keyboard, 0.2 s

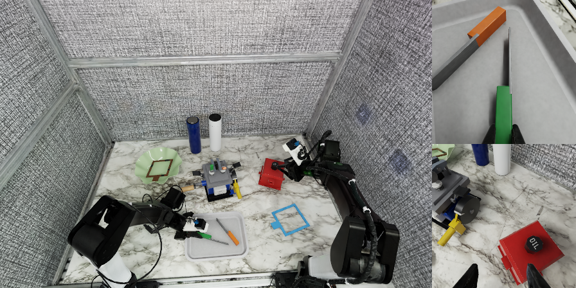R 267 670 510, -56 58 59, 74 1 68, 44. L -70 863 308, 72 67 -16, -25 4 -97, 14. Camera 885, 0 73 68, 100 1 0

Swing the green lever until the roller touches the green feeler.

L> d1 r1 x14
